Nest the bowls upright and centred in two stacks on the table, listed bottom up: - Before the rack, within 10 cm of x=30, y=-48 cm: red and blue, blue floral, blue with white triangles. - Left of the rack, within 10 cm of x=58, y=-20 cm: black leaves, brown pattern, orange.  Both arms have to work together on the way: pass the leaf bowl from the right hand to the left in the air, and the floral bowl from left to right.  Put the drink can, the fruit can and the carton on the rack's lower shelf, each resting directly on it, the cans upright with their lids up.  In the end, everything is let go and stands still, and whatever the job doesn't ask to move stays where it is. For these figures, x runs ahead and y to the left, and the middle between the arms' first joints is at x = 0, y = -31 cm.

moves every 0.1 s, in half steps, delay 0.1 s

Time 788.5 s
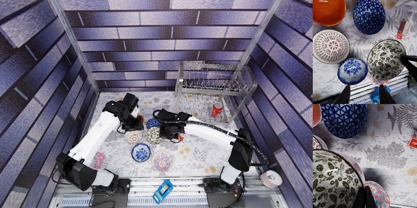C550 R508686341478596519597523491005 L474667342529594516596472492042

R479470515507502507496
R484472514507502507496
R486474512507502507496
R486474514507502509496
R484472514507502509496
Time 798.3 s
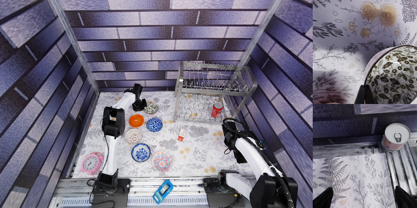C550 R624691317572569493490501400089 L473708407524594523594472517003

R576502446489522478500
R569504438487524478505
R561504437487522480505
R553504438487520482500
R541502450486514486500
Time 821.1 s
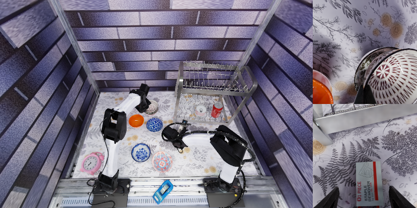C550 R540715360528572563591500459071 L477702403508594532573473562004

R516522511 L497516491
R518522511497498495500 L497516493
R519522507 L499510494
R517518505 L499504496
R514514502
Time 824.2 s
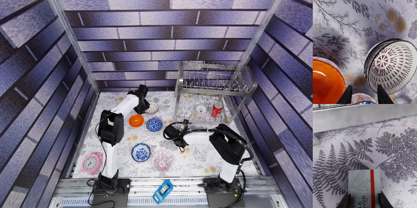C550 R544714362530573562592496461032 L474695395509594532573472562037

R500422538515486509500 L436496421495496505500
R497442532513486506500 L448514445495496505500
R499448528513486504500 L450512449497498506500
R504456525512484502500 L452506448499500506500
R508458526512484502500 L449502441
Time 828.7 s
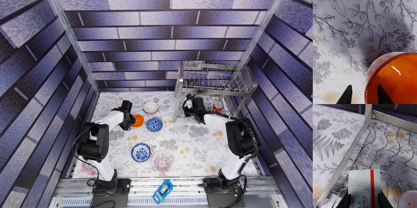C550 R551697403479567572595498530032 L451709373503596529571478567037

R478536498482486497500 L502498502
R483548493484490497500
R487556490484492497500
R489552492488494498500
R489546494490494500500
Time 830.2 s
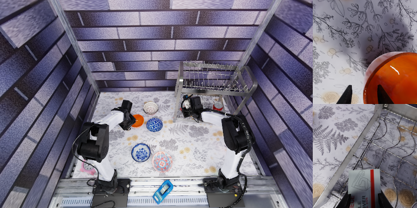C550 R549705403476573564593499537032 L451709374503596529571478567037

R495520493
R496506497
hold
hold
hold
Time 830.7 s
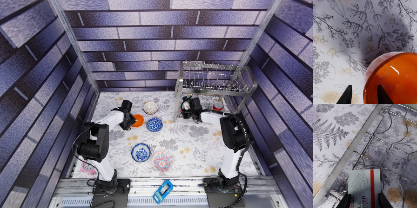C550 R548707402475574563593500537032 L451709374503596529571478567037

hold
R500500500500500500528 L500500500500500500462
R500500500500500500528 L500498500500500500462
R500500500500500500517 L500498500500500500484
hold
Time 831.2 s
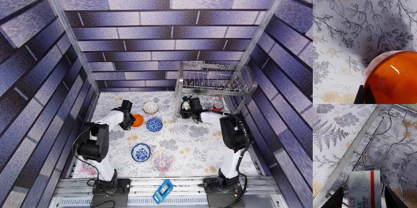C550 R548707403475574563593500537059 L451709374503596529571478567005

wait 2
R508482479 L498486489494500501496
R515464458496500499500 L496472477489500502496
R516444440499500504500 L497448483489500502496
R511416433505500509500 L500432490494500501496
R504426424502500512493 L505426505
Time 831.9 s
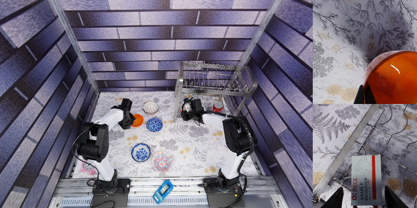C550 R550705396475575561593500537059 L451705373502597525571481568005

R500450415496500512493 L508430511
R498478413488498510495 L510440512
R497490404482496509492 L514452512
R498490402478496509492 L516466515493500503496
R501486397476496510495 L520472515493500503496
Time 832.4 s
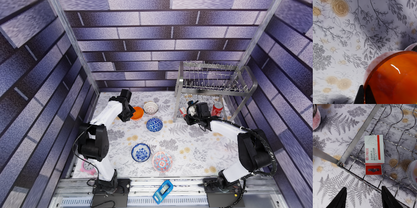C550 R552697380470575559592508537046 L452690379503596527571479568005

R498486423483496507500 L517482509
R487492419477494506500 L519480509
R476498413473490506500 L520478513
R468498397469488505500 L526474525500498502496
R477496419475490504500 L521482518
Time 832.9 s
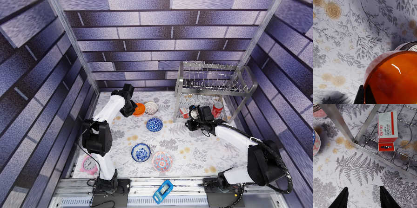C550 R549695366464580548590516540045 L457685385503596526571479567005

R475498419473490504500 L524486514
R472502414471490503500 L528488517
R461498402467488505500 L536484526500498502496
R470490422475490504500 L530488517
R472490424475492504495 L530494515502498502496
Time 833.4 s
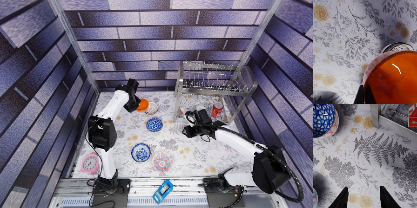C550 R542696351459586532586525544045 L463682390504596528571478567005

R466488423475492504495 L534496518
R455484414473488506500 L544496529
R466480434481492507500 L535500522
R468478436481492507500 L531508519500500502496
R466478436481492507500 L525512518
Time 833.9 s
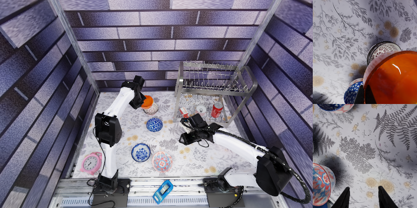C550 R537697339457589517584532545041 L469681395504596529571477567005

R459480428479490507500 L530512527
R464480437481492505500 L528512525
R472480449483494503500 L524516514
R477480458485496504500 L517514509
R480482462487496504500 L513512508
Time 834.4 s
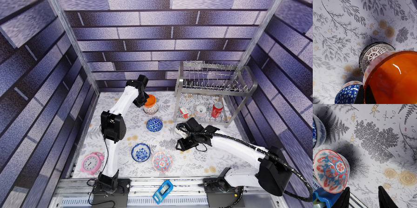C550 R530697328455589504580539546041 L474683400504596528571477567005

R483484467488496502500 L513510510
R486484471489496502500 L513510508
R488486476490496500500 L513510506
R487486478492496501500 L512510504
R487488478492496501500 L510508504
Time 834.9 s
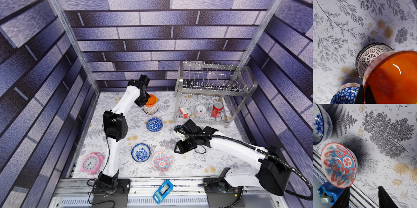C550 R527697323454589498579542545041 L476685402504596528570477567005

R488488476492496501500 L509508506
R491488480492496501500 L509506506
R494488487494498499500 L508506503
R497488491 L506506499
R497486493 L504504499
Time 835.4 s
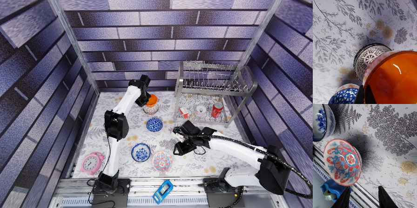C550 R526697321453588495578543545041 L476685403504596528570477568005

R497486493 L504504499
R497486493 L504504499
R497490495 L504504499
R501494496 L502504498
R501498496 L500504500
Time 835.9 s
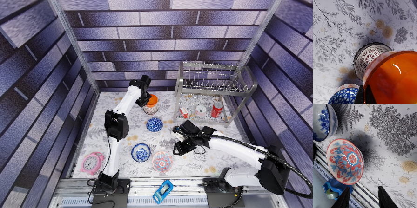C550 R526695320454588495578544545041 L477685402503596529571478567005

hold
L500504500
L500504500
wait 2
R483514505503500505500 L503516507502502498496
R464530508507502507500 L506528513507502497496
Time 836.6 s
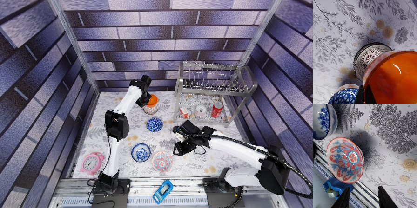C550 R526695320454588494578544545041 L477686403502596529571478567005

R459548503505502505500 L505540509
R468562497 L503530507507502497496
R482560497502504498500 L505510509509500497496
R491542505 L506484513513500496496
R493534507 L505482509511500496496
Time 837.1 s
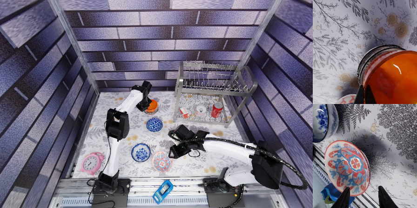C550 R519702318452588493577545546041 L477698402501597525571481568005

R493532507504504499500 L504488503509502497496
R498538502 L502490498507502497496
R500538500501502494500 L502486498507502497496
R502536500 L502482500509500497496
R502534500 L500482502507500497496
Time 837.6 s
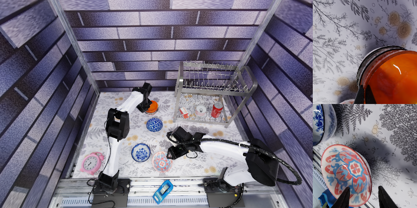C550 R517706318452587493576546545041 L477701402501597525571481568005

R502534500 L500486500507500497496
R506530501 L500488500507500497496
R508526501 L498488500
R510520504 L498486500
R510520502 L500486500
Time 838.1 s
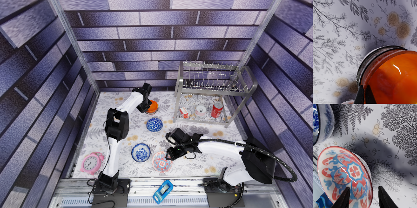C550 R515708318451587493576546545041 L477702402502596527571480567005

R512520502501502494500 L498486498
R512520500501502494500 L498486498
R512518500 L498486498
R508510501 L500486498
R504504503 L500486498
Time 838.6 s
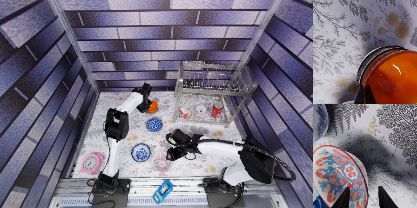C550 R517710318453588494578544545041 L477702402502596528571479567005

L500486498
L500486500
L500488500
L500490500
L500494500
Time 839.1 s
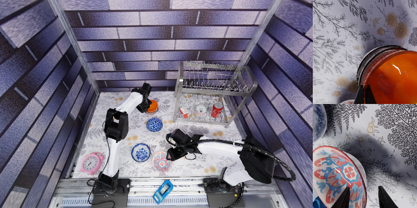C550 R517711318453588495578544545041 L477701402502596528571478567005

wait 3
L502498502
L502496502
L502496502
L502496502
L502498502
L502498502
L502498502
L502498502
L502498502
R500500498500500500460 L502498502500502500534
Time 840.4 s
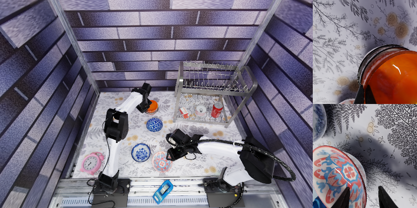C550 R517711318453588494578544545041 L477700402502596528571479567005

R500500498500500500460 L502498502500500500534
R500500500500500500481 L502498502500500500524
L500506498
L499508496
L499508496
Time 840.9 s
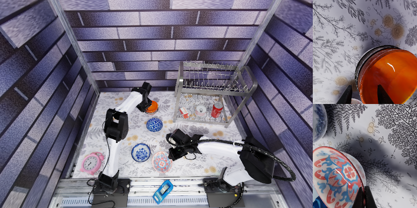C550 R517711318453588494578544545004 L477699403503596529571477567037

R507480493497500495497 L500482490498502500500
R514460488493498493497 L503456484500504498500
R527440507496504497497 L500440464503512496500
R536424526503508507497 L497432447507518493500
R545432546508514513497 L488454425505526495500
R550448555510516516497 L484486414503532496500
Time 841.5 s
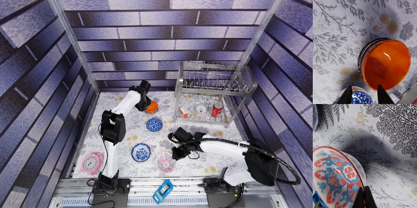C550 R524707318458591493582541540004 L476690397506595531573474564037

R545466546506512515497 L485512429500530500500
R547482536502510512497 L487526431498532500500
R545486532502510512497 L485526433500532500500
R543482535504512513497 L480524424500534498500
R524476528506508513497 L482514448502526498500
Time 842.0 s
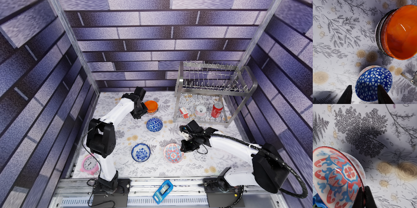C550 R537706328457591500587541528004 L473689379513595528582474551037

R521474532506508513497 L482510450502526498500
R525474534506512513497 L482516446500528498500
R535474544504516513497 L476526423498532500500
R524474536506512513497 L482520438498526500500
R522472536506512513497 L482518438500526498500
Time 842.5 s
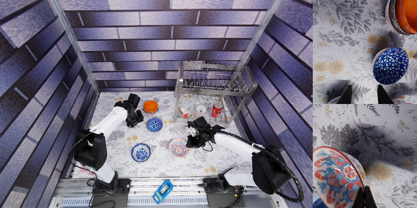C550 R546706335458591506590541516004 L469690366518595526588473538037

R524470540506512513497 L480520434498528498500
R535468548506518511497 L475528417496532497500
R525468545506514511497 L480522436496526499500
R522462552511512510497 L483522432496528499500
R524456563513514510497 L480524426494530499500
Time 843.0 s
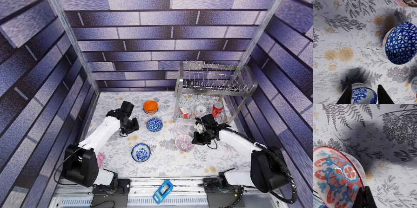C550 R556706341460591511591540503004 L465690352524594525593470523037

R536452575514518510497 L474530409492532499500
R522456562514512510497 L481524430494526499500
R523468558514512510497 L481524430496526499500
R524480553513510508497 L481526432496526499500
R525482557513512508497 L478528425494526499500
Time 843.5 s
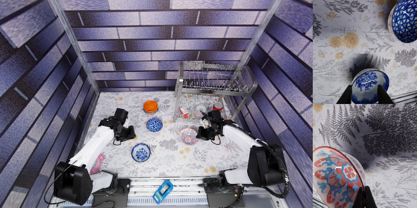C550 R564705349461591517591540491004 L460691339528594522595470510037

R523478560515510509497 L482522436494524499500
R508482552517504509497 L489522445494522499500
R497488542517500509497 L492524452494520499500
R491494533515498509497 L493524456492518499500
R490498525513498508497 L492522462492516499500
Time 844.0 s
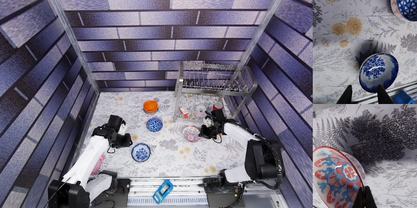C550 R568707353463590520590540486004 L457692330530593521595469500037

R491502519511498508497 L493522466492514499500
R491502515509498508497 L495522469492512497500
R491502517509498508497 L497520469494512497500
R491500519509498508497 L497520469494512497500
R491500517509498508497 L498520473494510499500
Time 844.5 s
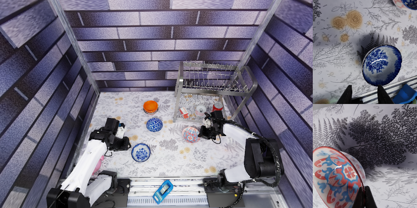C550 R568710353462590521590541487004 L455692326532593520595469494037

R492500513507498507497 L499520480492508499500
R494498509505498505497 L502518486490506498500
R497498508 L502518488490504498500
R497498508 L502518490492504499500
R497498508 L502518490492502497500
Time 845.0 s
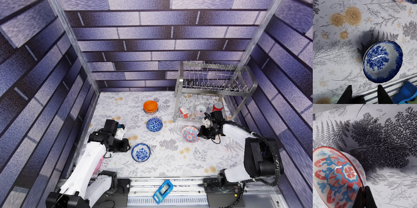C550 R567710354460589522589543487004 L455692325532593519595469492037

R497496508 L501516492492502497500
R499496506 L503510494
R499496504 L502504498
R499496504
R497496504
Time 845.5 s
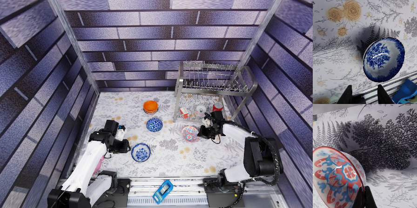C550 R567710355460589523589544488004 L455694323533593516594467492037

R497496504
R498496502
R498496502
R498496502
R498496502
hold
hold
R500496502
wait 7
R500498502500500500535 L510518516506500501500
R500498502500500500535 L517538529510498500500
R500498502500500500525 L516534527510498500500
L516536523506498501500
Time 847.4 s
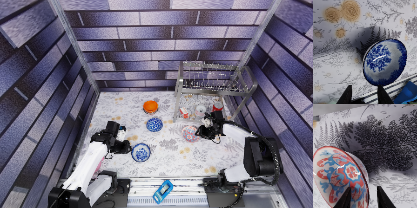C550 R566710355458588523588545489037 L456698324534593517594467492037

R506500501 L517534521
R506502501 L516540513500498502500
R504502499 L511530510
R504502499 L508524511
R505504497 L508520511
